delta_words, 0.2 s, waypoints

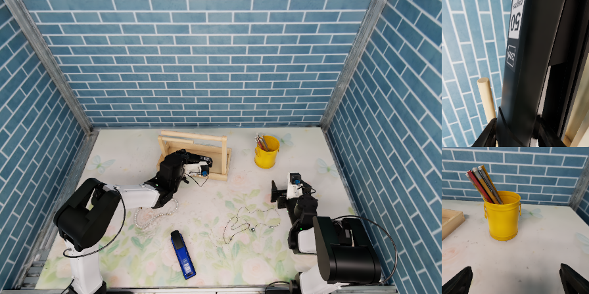R 238 775 488, -6 19 98, 100 -6 7, 93. L -149 767 604, 11 33 94, -8 94 -32, 40. Camera 884, 0 76 65, 100 0 0

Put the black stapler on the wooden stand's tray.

R right 0 L right 3 down 2 away 1 cw 1 close 40
